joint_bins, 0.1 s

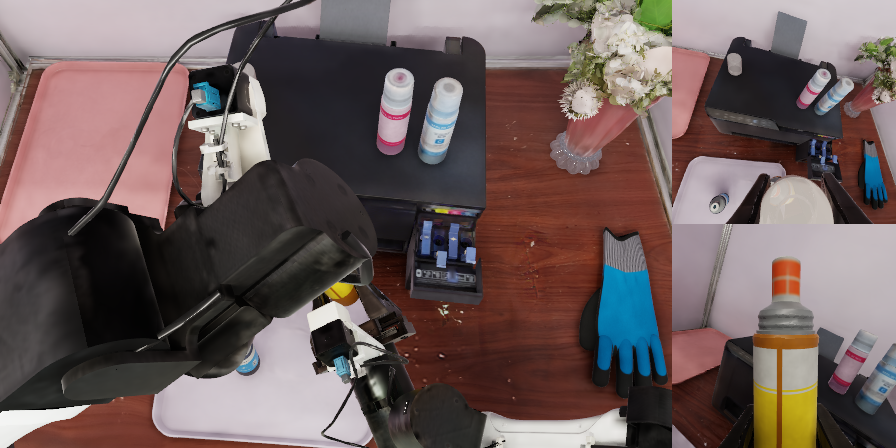R joints 73 89 26 78 48 -33, 234 -1 243, 91 38 16, 30 -88 36, 36. L joints -68 94 129 -85 -42 -58, 237 38 420, 79 -19 -58, -3 -96 27, 36. Camera -4 1 830, 46 -1 -89, -1 -100 0

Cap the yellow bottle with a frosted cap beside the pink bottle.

128 128 127 129 128 128 53 128 128 128 128 128 128 53
